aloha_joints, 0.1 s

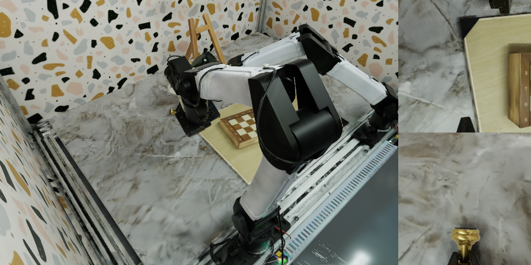R joints 40 151 119 -10 -17 -14, 483 159 13, 37 68 -63, 88 -48 0, 11. L joints -7 81 55 -43 17 1, 302 216 105, 31 -34 -89, -25 -93 27, 0. Camera -136 583 637, 55 -46 -70, -64 -77 0
[-0.129, 1.411, 0.964, -0.744, 0.290, 0.014, 0.00, 0.690, 2.637, 2.085, -0.166, -0.294, -0.246, 0.12]

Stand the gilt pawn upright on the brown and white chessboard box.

[-0.129, 1.411, 0.964, -0.744, 0.290, 0.014, 0.00, 0.690, 2.631, 2.090, -0.187, -0.286, -0.244, 0.00]
